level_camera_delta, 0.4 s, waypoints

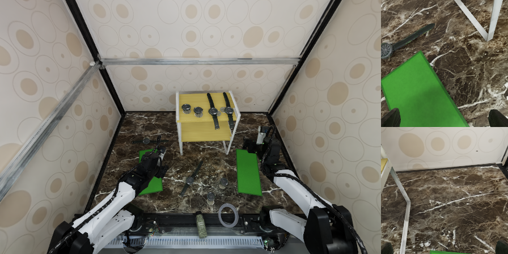R 345 682 486, 4 38 92, 100 3 -6, 94. L -164 754 384, 11 68 72, 89 26 -38, 84. Camera 876, 1 77 64, 100 -1 0

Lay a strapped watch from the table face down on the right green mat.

R500500500 L548495460472513515492
